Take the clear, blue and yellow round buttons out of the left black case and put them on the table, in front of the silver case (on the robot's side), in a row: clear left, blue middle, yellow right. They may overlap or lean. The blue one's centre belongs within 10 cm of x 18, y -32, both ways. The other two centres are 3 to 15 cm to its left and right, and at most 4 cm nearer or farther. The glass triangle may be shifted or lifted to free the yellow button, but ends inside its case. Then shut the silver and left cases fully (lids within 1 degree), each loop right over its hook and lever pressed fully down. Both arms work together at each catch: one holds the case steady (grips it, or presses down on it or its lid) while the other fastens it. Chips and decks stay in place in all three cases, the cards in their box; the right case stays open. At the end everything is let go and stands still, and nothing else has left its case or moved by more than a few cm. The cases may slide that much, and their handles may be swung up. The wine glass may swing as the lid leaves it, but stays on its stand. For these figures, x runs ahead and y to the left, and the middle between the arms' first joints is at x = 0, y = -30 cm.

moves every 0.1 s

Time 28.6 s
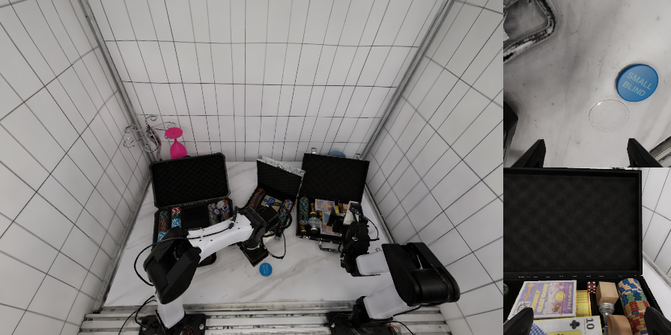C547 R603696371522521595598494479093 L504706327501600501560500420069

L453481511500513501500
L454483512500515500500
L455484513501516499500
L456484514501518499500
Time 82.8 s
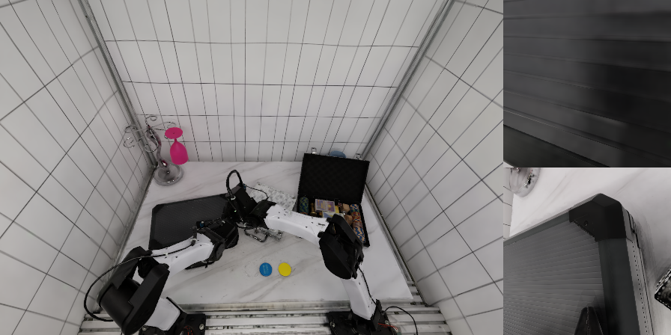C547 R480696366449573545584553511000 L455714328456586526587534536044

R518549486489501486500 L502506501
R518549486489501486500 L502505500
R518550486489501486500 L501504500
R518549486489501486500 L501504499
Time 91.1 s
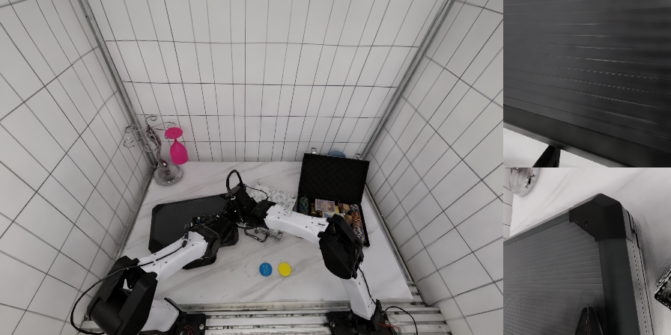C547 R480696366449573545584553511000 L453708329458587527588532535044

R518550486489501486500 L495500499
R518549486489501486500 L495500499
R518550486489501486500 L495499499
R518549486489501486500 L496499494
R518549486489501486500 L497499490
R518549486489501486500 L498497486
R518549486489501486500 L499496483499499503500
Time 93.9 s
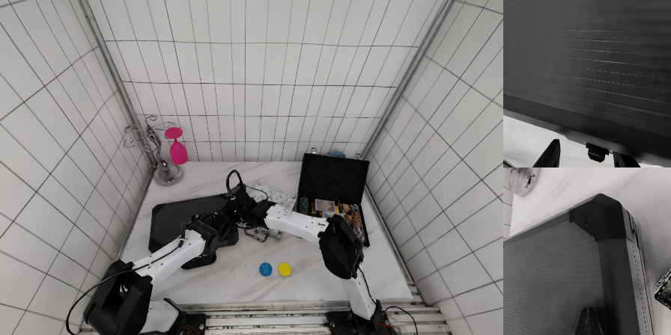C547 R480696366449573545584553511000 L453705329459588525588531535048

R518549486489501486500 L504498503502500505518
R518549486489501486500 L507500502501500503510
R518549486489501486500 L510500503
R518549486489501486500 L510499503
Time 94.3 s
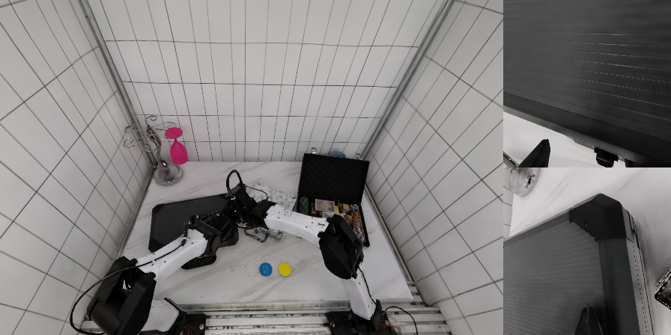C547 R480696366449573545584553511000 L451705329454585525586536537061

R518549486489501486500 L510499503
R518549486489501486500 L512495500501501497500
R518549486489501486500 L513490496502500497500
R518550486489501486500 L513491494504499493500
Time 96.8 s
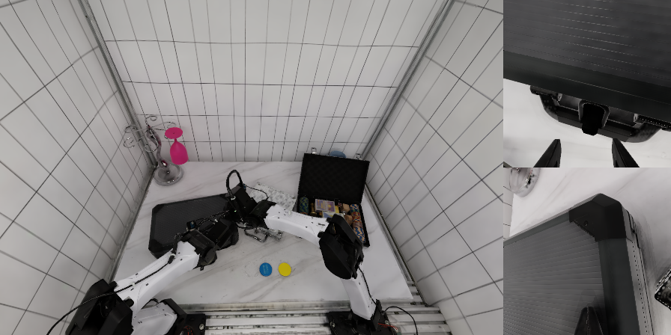C547 R480696366449573545584553511000 L456703324467589531588517545032

R518550486489501486500 L499499500500500501460
R518550486489501486500 L499499500500500501478
R518550486489501486500 L499499500500500501491
R518549486489501486500
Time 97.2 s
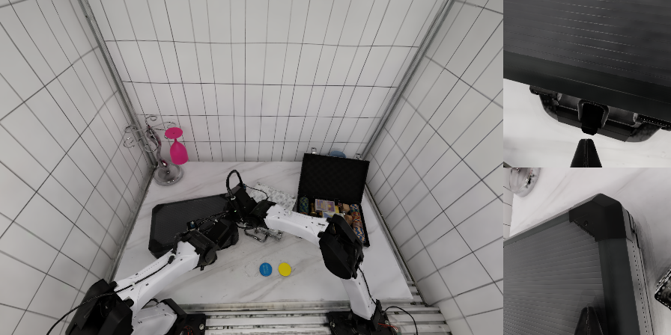C547 R480696366449573545584553511000 L456703324467589531588517544000

R518550486489501486500
R518549486489501486500
R518550486489501486500
R518550486489501486500
R518549486489501486500
R518549486489501486500
R518550486489501486500
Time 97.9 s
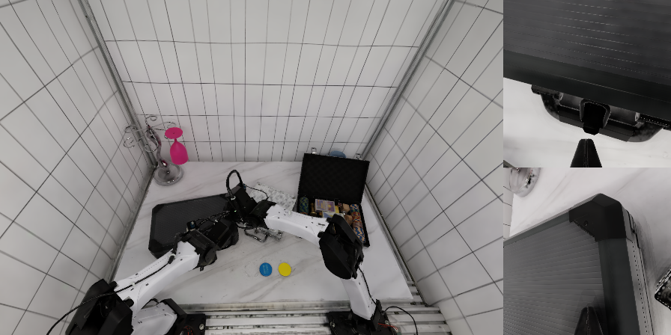C547 R480696366449573545584553511000 L456703324467589531588517544000

R518549486489501486500
R518550486489501486500
R518550486489501486500
R518549486489501486500 L500505502
R518550486489501486500 L500510504
R518550486489501486500 L500516505
R518550486489501486500 L499522504
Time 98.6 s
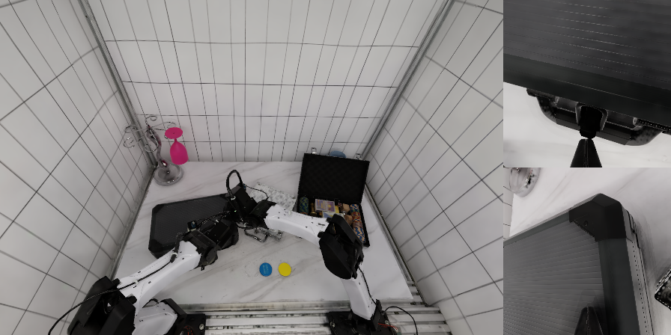C547 R480696366449573545584553511000 L457705324467589531588517544000

R518549486489501486500 L498524503
R518549486489501486500 L498522505
R518550486489501486500 L499520507
R518549486489501486500 L499519508
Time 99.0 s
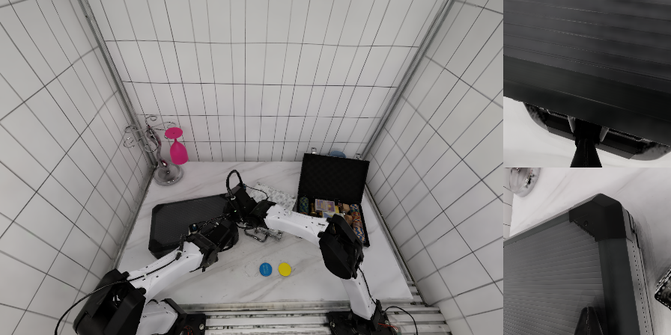C547 R480696366449573545584553511000 L456710325466589531588518545000

R518549486489501486500 L498517509
R518549486489501486500 L497515510
R518550486489501486500 L498511508
R518549486489501486500 L498509508
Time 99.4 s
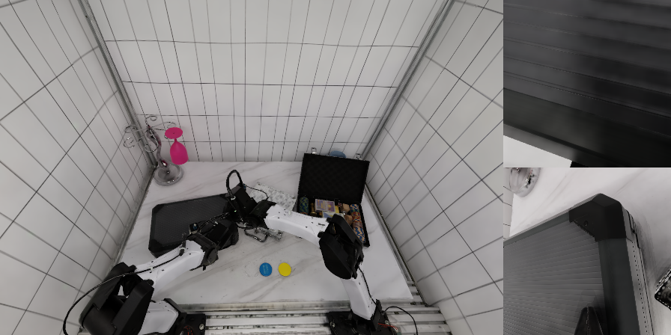C547 R480696366449573545584553511000 L456714327466589531588518545000

R518550486489501486500 L498508508
R518550486489501486500 L497508507
R518550486489501486500 L497506509
R518549486489501486500 L498505512
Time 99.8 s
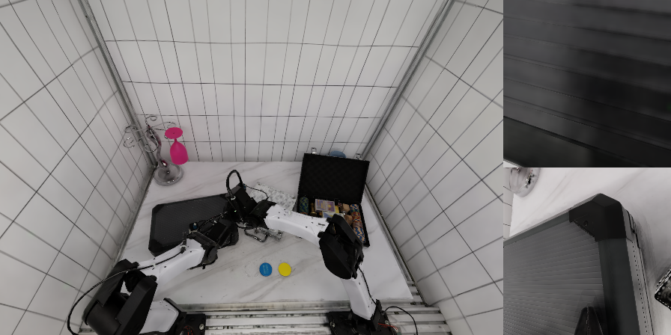C547 R480696366449573545584553511000 L455715328465589530587519544000

R518549486489501486500 L499504511
R518550486489501486500 L500503509
R518550486489501486500 L502501509
R518549486489501486500 L502500509503500498500
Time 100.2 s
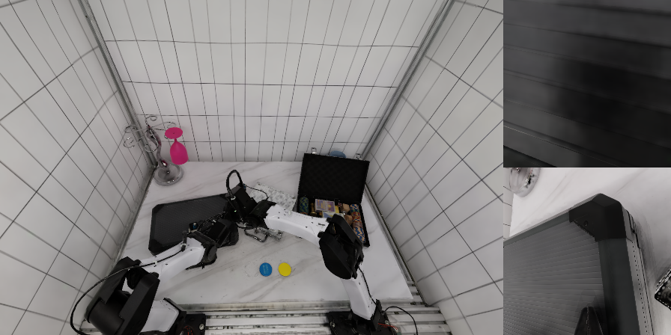C547 R480696366449573545584553511000 L454716329465589528588521544000

R518549486489501486500 L502500509503500498500
R518549486489501486500 L502500509503500498500
R518549486489501486500 L502500509503500498500
R518549486489501486500 L502500509503499498500
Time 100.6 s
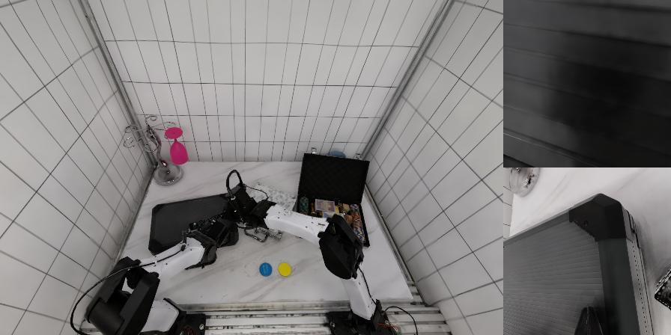C547 R480696366449573545584553511000 L454716328465590528588521543000

R518549486489501486500 L502499509504499498500
R518550486489501486500 L502499509504499498500
R518550486489501486500 L502498510504499499500
R518550486489501486500 L502498510505499499500
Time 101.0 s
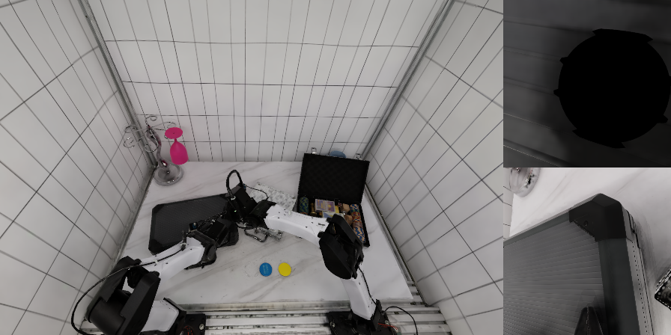C547 R480696366449573545584553511000 L454717328466590527588521543000

R518550486489501486500 L504495503505499499500
R518549486489501486500 L505492496505499499500
R518550486489501486500 L507484490505499499500
R518549486489501486500 L508476485504499499500
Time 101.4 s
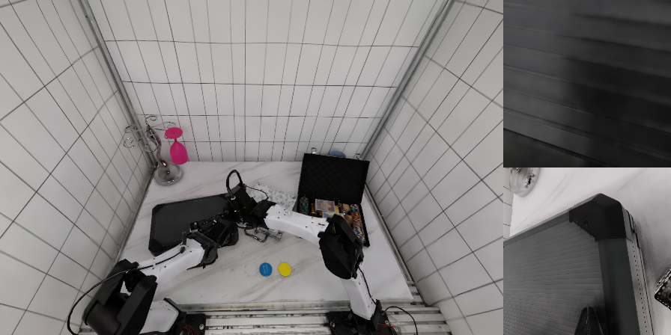C547 R480696366449573545584553511000 L456714329468589532589517543000

R518549486489501486500 L506469478
R518549486489501486500 L503466472498498501500
R518549486489501486500 L500465468496498503500
R518549486489501486500 L497466465495497504500
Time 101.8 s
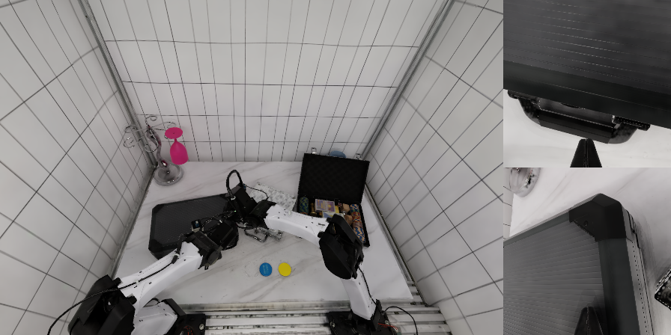C547 R480696366449573545584553511000 L461704326471589536590511543000

R518550486489501486500 L493478470494497505500
R518550486489501486500 L489489476494497505500
R518550486489501486500 L487498481494497505500
R518549486489501486500 L489499485495498504500
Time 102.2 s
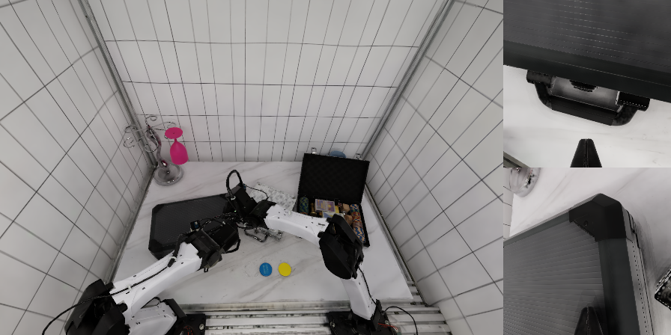C547 R480696366449573545584553511000 L461699322469589534589514544000

R518549486489501486500 L491499487496499503500
R518550486489501486500 L493499488497499503500
R518549486489501486500 L494499490497500502500
R518549486489501486500 L496500493
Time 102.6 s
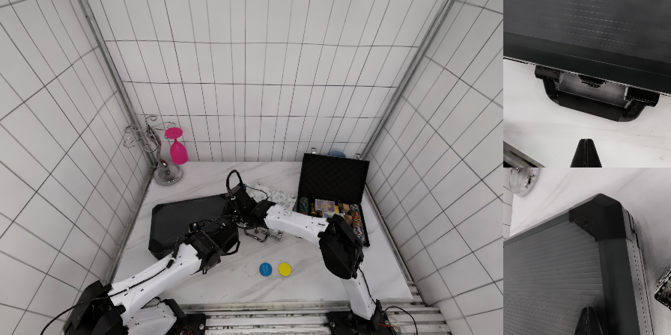C547 R480696366449573545584553511000 L460698320468589532588516545000

R518550486489501486500 L497500496
R518550486489501486500 L498501498
R518549486489501486500
R518549486489501486500
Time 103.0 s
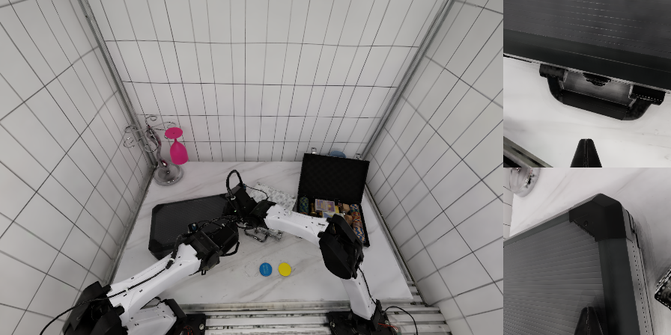C547 R480696366449573545584553511000 L459698319467589531588517545000

R518550486489501486500
R514538489489501486500 L501501500500500500533
R511526492489501486500 L501501500500500500533
R508513495490501486500 L501501500500500500521
R505502498491501488500
